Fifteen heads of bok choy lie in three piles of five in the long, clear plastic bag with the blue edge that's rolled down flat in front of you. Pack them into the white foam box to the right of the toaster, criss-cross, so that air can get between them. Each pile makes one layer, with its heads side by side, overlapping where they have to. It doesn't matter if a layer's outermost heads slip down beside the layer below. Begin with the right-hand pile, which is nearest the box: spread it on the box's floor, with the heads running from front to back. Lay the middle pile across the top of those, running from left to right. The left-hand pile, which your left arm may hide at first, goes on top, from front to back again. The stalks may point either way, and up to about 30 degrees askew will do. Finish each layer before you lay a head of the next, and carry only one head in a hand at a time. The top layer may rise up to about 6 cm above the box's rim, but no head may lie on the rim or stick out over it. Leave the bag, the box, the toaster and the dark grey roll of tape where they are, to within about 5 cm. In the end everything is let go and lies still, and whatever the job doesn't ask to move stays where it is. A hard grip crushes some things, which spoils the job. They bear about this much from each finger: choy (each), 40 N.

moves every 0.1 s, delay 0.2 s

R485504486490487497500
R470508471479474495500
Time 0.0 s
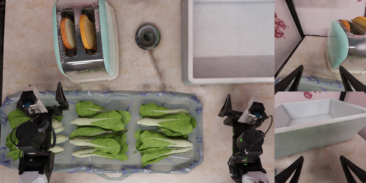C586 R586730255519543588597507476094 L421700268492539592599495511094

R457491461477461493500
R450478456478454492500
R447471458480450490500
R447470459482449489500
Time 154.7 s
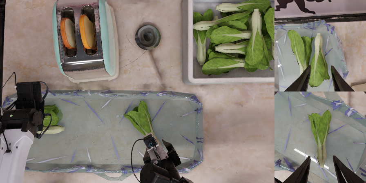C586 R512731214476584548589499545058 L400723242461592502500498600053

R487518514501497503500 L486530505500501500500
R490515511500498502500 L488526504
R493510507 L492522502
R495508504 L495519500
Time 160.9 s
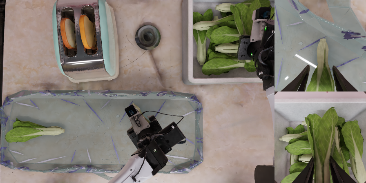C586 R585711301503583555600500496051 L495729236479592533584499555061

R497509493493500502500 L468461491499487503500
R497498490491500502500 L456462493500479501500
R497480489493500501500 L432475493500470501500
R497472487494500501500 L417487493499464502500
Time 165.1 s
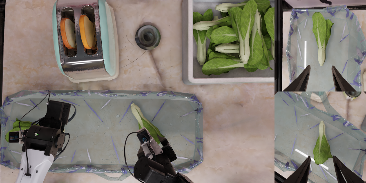C586 R508723221476584548589499546058 L416719224461592496495502600057

R479525531502498505500 L481532515506503500500
R481519527502498505500 L482528513505502501500
R483511523502498505500 L485520512505501501500
R485508519502498504500 L487516510504501501500
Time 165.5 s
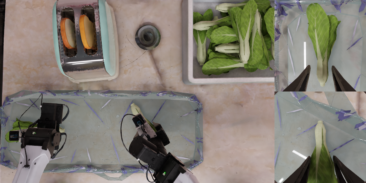C586 R505738228478586547589498546058 L410731224461592496496502600057

R488504514502498504500 L490510509504500501500
R491502511502498504500 L492507508503500501500
R495505507500498502495 L494505507503500501495
R498509505499499501495 L495507506502500501495
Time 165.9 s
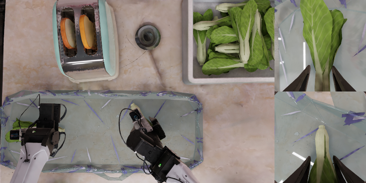C586 R502741232475584548589500546058 L408735224461592497496502600057

R500509502498499500491 L495507504502500501491
R502510501498499499491 L495507502501500501491
R504511498497499498491 L495507499499500501491
R505512496496498497491 L495507495497500501491
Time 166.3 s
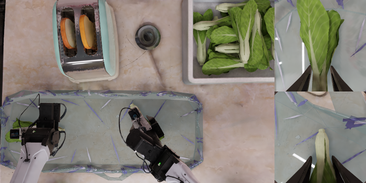C586 R500741233474583550589501546047 L408736226461592500496499600045

R508506494494498496491 L495499491495500500491
R511499492493499495491 L496491487493500500491
R512482491493499494491 L496474486493500500491
R513466491493499494491 L497457488494500500491
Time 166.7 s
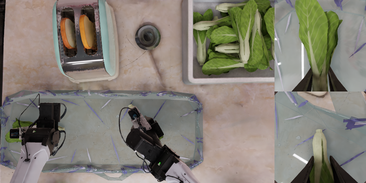C586 R500741233474583549589501546039 L408735225460592498496500600034

R507449496497499498491 L497445504502500500491
R497434505502499503491 L497442515508500500491
R494446507503499505495 L496460510506500500491
R497465504502499503495 L495477503503500500495
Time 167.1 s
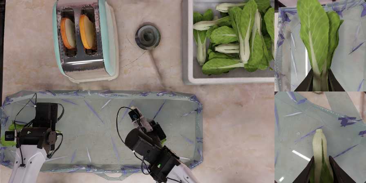C586 R502732232478586546589498546037 L408724225460592496496503600030

R503483500500499501495 L495488499501500500495
R504489499499499500506 L496489501502500500495
R502487501 L496490504503500500506
R501487502 L496490505504500500500
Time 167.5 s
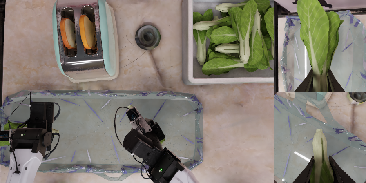C586 R501727232476585547589499546037 L408720224460592495496503600030

R499486503 L497490506504500500500
R498486503501499503500 L498491505504501500500
R496489503501499503500 L499495504
R498495501
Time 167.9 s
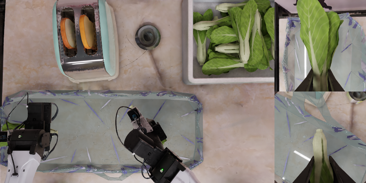C586 R502725233476585547589500546037 L407718225461592498496501600030

hold
hold
hold
hold
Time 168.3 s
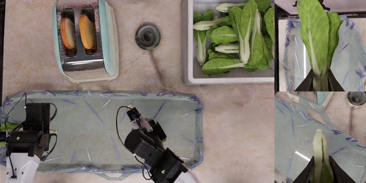C586 R501723233474585547588501547037 L407718225461592498497500600030

hold
hold
hold
hold
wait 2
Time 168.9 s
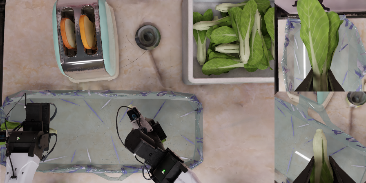C586 R501723233474585547588501547037 L407718226461592499497499600030

hold
R510491503499501497500 L516496494498503500500
R521481506497501495500 L532491489497507500500
R529460515498502496500 L555485486497514500500
R531440523500503498500 L570479486499519500500
R533432531503504501500 L579480488502522500500
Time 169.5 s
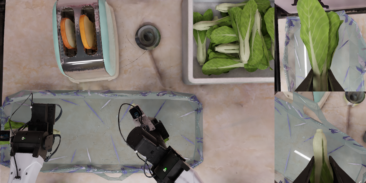C586 R506720235478586545589499545037 L415717225460592500506502600030

R535435535503504501500 L583485488502523499500
R541453540503506501500 L585495487501524499500
R545466546503507500500 L585504488500524500500
R549484551503508500500 L585513487498525501500
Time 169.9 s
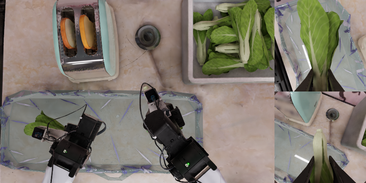C586 R516697251478582553593501537037 L443711226464592517537497593030

R552496556502508500500 L585517486498526501500
R553508559501509500500 L586517488499526500500
R552510561501509500500 L588517489499527499500
R551507562502509501500 L583523490500525499500
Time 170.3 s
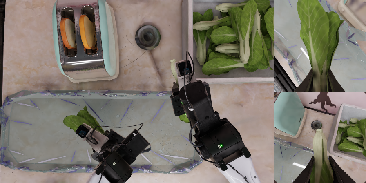C586 R535692269485579559597501523037 L471715224469591526564499577030

R550503563504509501500 L576529491500522499500
R551503563504510501500 L559536492499517499500
R552506561503510501500 L547539494499512500500
R547515555500509501500 L530536494499508500500
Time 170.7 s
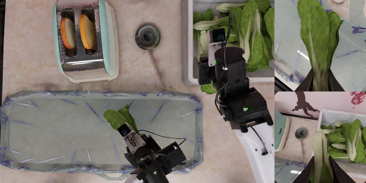C586 R554692290494577564600501509037 L497724223478592533581498559030

R542524547497508501500 L519531494499505500500
R529539533493505501500 L510521494499503501500
R518550523490503501500 L504516493499502502500
R506558511487501500500 L500512492498502503531
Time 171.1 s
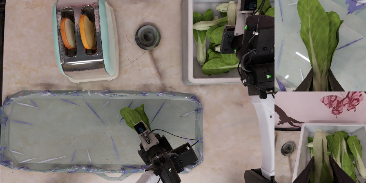C586 R570694308501574567600501497037 L504732224480592535583497555030

R499560506486499500500 L498509492498502503531
R496552502488499500500 L496507492498501504519
R496543501491499500500 L494505491497501505500
R495529500494499501500 L492494491497502506500
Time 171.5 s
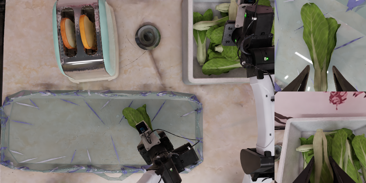C586 R572709311503582558600500495037 L504733223480592535584497555060

R495520501497499501500 L491482490497502506500
R495517501497499501521 L491468492497502505500
R496516500496499500521 L491457494498502503500
R496513501497499500513 L481452497499503501500
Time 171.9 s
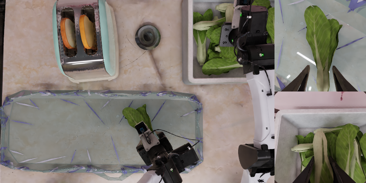C586 R572713310502583555600500495044 L503730223477592533584501555060

R496512502 L471452500500504499500
R497503501499499500500 L450462504499504500508
R497494500502499500500 L434474507499504502508
R497480495504499500500 L423485507498505504509
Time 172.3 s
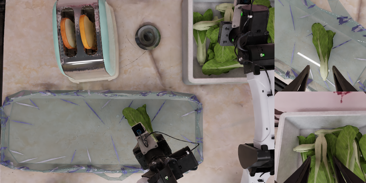C586 R571710311501582557600501496057 L497715224481592535585497553064

R496463492506499500500 L423488508498506503505
R492445485509498500500 L425489508498507501508
R487438477510497500500 L427489508498508501506
R479453460506495500500 L429490508498509500508
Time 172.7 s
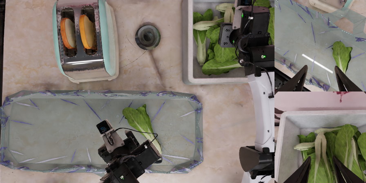C586 R572706309501581558600501496057 L469710226478592533585501553074

R469469452503493500500 L430491508498510500505
R458489442499490500500 L434493508498509499508
R452499438498489500500 L438494508498509499505
R451504434497489499500 L449495508499507499505
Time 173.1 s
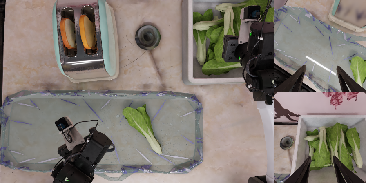C586 R566693292498580560600501501057 L442705228477592532584501554083

R452504434498490500500 L457497507499506498500
R454503435499491500500 L478499504500505498500
R456505436499492500500 L494501502501504498500
R456509437500493501500 L506502501501504498500
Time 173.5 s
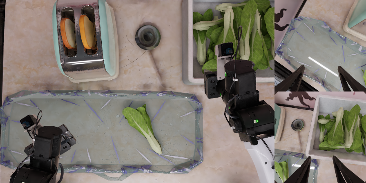C586 R552696267491584554599501515057 L423703229477592531582502557088

R457514438501493501500 L507503502501503497500
R458519438501494501500 L507502502501503497500
R459521439502495501500 L507502502501503497500
R459523440502495502500 L508502502501503497500
